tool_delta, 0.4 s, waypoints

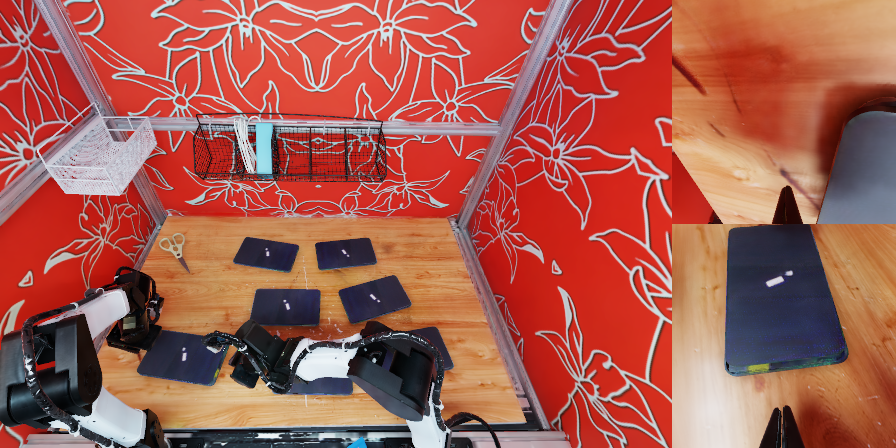R -235 811 304, -71 68 19, 26 0 97, 0. L -501 835 346, -29 95 -7, 95 29 -11, 0. Camera 860, 2 71 70, 100 -3 0

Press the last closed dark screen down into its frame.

R503500498500501500500 L496501508500496501500
